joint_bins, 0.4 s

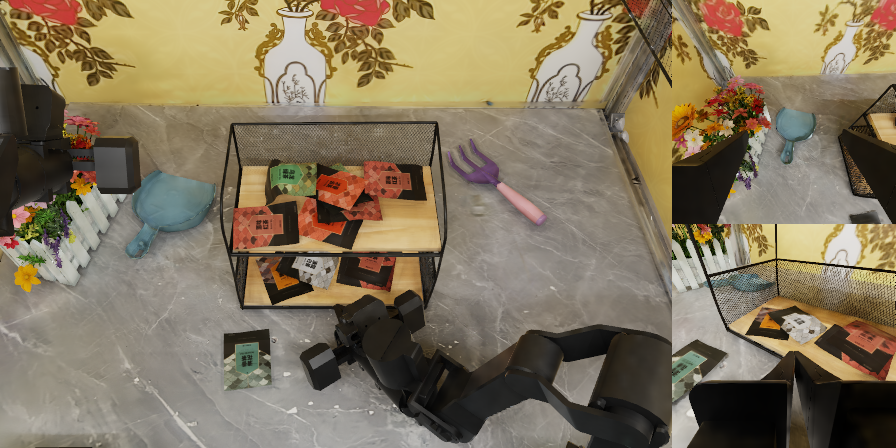R joints 58 102 24 55 23 10, 264 -10 60, 78 50 -38, 54 -84 0, 0. L joints 0 70 75 -44 -1 1, 354 310 299, 77 2 -64, 0 -100 -2, 86. Camera -108 -2 812, 58 0 -82, 0 -100 1

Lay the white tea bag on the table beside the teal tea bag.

118 149 146 132 124 126 44 128 128 128 128 128 128 254
